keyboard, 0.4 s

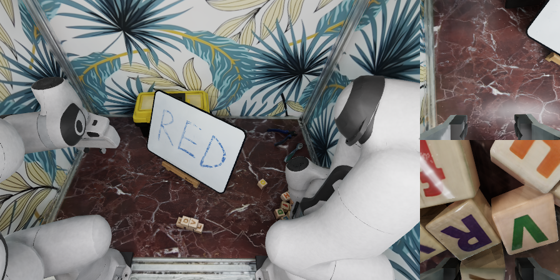R 392 858 319, 35 91 -21, 53 -1 85, 46. L -389 620 439, 0 100 0, 100 0 -2, 44. Camera 882, 1 79 62, 100 -2 0

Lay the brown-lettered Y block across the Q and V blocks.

R> x46 L> x1
